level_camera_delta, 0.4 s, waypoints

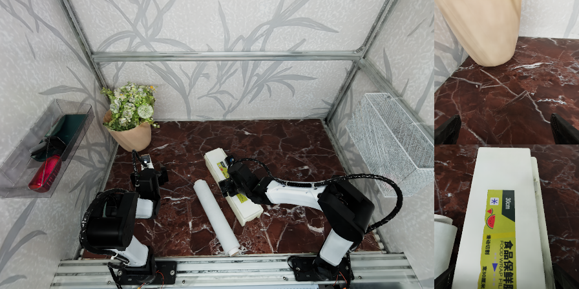R 58 805 468, -33 70 63, 88 0 47, 95. L -291 797 515, -32 35 88, 95 8 31, 95. Camera 880, 0 77 63, 100 0 0

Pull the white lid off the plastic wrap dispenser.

R500500500500500500478 L543501510500543498500
